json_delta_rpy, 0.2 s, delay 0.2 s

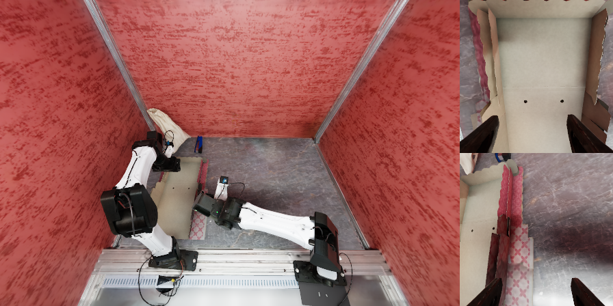R 222 141 148, 62 23 -75, 3 -96 -28, 69. L 360 391 147, 25 -4 -97, 3 -100 5, 70. Camera -43 67 800, 63 4 -77, 8 -100 1

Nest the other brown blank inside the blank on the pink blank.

{"right": {"position": {"x": 0.4, "y": 0.1, "z": 1.2}, "rotation": {"roll": 0.3, "pitch": -0.3, "yaw": -0.2}}, "left": {"rotation": {"roll": 0.2, "pitch": -0.2, "yaw": 0.2}}}
